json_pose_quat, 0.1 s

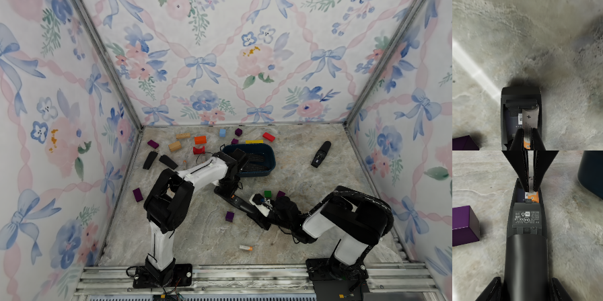R 224 -33 16, 49 71 -50, 83 -56 0, 39. L 295 63 40, 5 -3 -100, 83 -56 6, 7. Camera -118 68 882, 61 0 -80, -3 -100 -2
{"right": {"position": [0.224, -0.033, 0.016], "rotation": [0.232, -0.766, -0.407, -0.440], "gripper": 0.039}, "left": {"position": [0.295, 0.063, 0.040], "rotation": [0.027, 0.882, 0.470, 0.014], "gripper": 0.007}}

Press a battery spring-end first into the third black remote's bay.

{"right": {"rotation": [0.233, -0.765, -0.407, -0.441], "gripper": 0.000}, "left": {"position": [0.292, 0.065, 0.040], "rotation": [0.015, 0.884, 0.467, 0.008]}}
